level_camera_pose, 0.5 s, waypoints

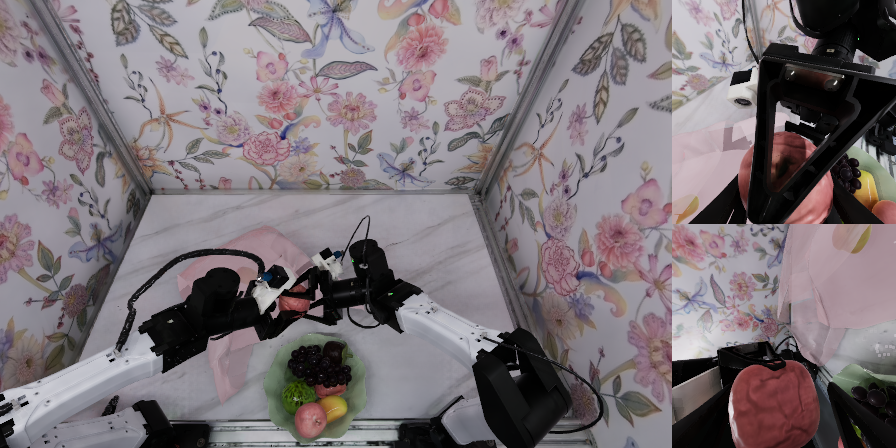R -81 676 351, -96 28 -5, 28 96 -1, 92. L -82 673 350, 79 44 43, 48 -1 -87, 57. Camera 884, 0 77 64, 100 -1 0
R480669338404528495528596499092 L479668338579544543548499413057

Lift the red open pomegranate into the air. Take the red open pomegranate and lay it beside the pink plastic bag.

R504668340415553497552585505092 L450668335575550543551498414052
